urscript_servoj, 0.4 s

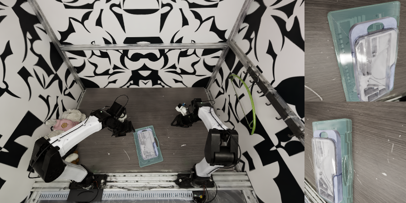R joints -2 92 67 -62 -42 -12, 292 -206 139, 7 66 -75, 20 -74 -64, 39. L joints -33 85 66 -51 18 -44, 239 81 144, 7 -44 -90, 12 -89 44, 59. Camera -117 -59 889, 62 0 -78, -1 -100 0
servoj([-0.0424, 1.6086, 1.1707, -1.0856, -0.7282, -0.2033]) # right
rq_move(141) # right
servoj([-0.5717, 1.4828, 1.1603, -0.8945, 0.3105, -0.7674]) # left
rq_move(84) # left

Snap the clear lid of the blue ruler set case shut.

servoj([-0.5424, 1.4341, 1.1449, -0.9207, 0.2611, -0.7213]) # left
rq_move(83) # left
